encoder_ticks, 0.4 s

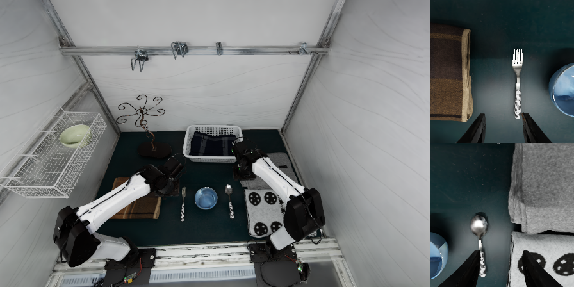R joints 23 89 73 -60 6 22, 306 -194 137, 26 -1 -97, 1 -100 1, 50. L joints -41 82 68 -63 -10 -39, 240 141 145, 28 -2 -96, 1 -100 2, 39. Camera -131 -36 899, 65 -4 -76, -4 -100 1
2312,3062,2880,1362,2120,2295,50,1584,2977,2821,1334,1935,1599,39

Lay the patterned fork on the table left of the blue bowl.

2312,3062,2880,1362,2120,2295,51,1591,2985,2840,1304,1930,1608,39
